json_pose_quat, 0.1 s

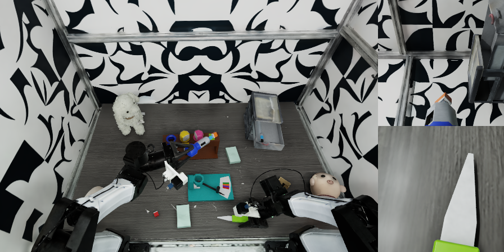R 114 -134 14, -10 71 -69, 99 11 -4, 43. L 277 60 251, 30 -95 -1, 1 1 -100, 40. Camera -124 68 889, 63 -1 -78, -1 -100 0
{"right": {"position": [0.114, -0.134, 0.014], "rotation": [0.302, -0.620, -0.680, -0.249], "gripper": 0.043}, "left": {"position": [0.277, 0.060, 0.251], "rotation": [0.112, -0.102, 0.702, -0.696], "gripper": 0.040}}

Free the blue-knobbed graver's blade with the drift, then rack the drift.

{"right": {"position": [0.124, -0.131, 0.016], "rotation": [0.284, -0.621, -0.685, -0.255], "gripper": 0.044}, "left": {"gripper": 0.000}}
